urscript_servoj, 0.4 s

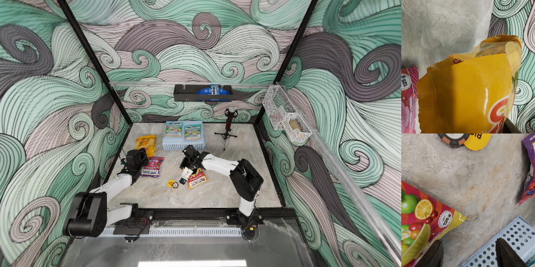R joints 48 103 69 -26 -13 -110, 261 42 89, 16 50 -85, 26 81 52, 49. L joints -3 71 24 18 -9 -98, 356 314 124, 87 12 -48, 46 13 88, 51. Camera -118 -49 894, 64 -1 -77, -1 -100 1
servoj([0.8361, 1.8045, 1.2037, -0.4576, -0.2233, -1.9217]) # right
rq_move(116) # right
servoj([-0.0473, 1.2368, 0.4268, 0.3064, -0.1598, -1.7184]) # left
rq_move(112) # left

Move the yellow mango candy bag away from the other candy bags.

rq_move(119) # right
servoj([0.0967, 1.5053, 0.6012, 0.4094, -0.0525, -1.6394]) # left
rq_move(226) # left
